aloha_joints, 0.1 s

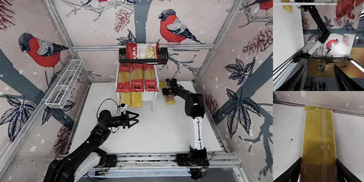R joints 6 138 103 -18 -2 -3, 594 -239 21, 59 10 -80, 16 -99 0, 75. L joints -25 52 23 29 57 -90, 185 63 272, 15 -99 -1, 1 -1 100, 70. Camera -118 58 900, 64 0 -77, -1 -100 -1
[-0.438, 0.907, 0.407, 0.501, 0.993, -1.564, 0.75, 0.107, 2.410, 1.806, -0.308, -0.030, -0.059, 0.80]

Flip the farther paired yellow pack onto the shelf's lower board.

[-0.438, 0.907, 0.407, 0.500, 0.993, -1.564, 0.76, 0.105, 2.347, 1.798, -0.289, -0.033, -0.062, 0.37]
